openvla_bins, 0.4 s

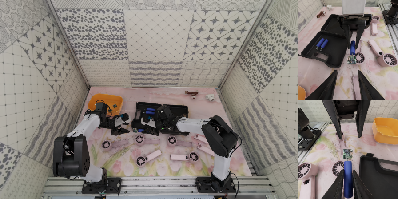R -34 191 860, -88 36 32, -6 -75 66, 18. L -135 168 833, 76 29 58, 15 79 -60, 51. Camera 886, 1 -64 -77

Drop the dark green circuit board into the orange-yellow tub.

124 126 128 129 124 129 13 123 122 127 129 133 131 142
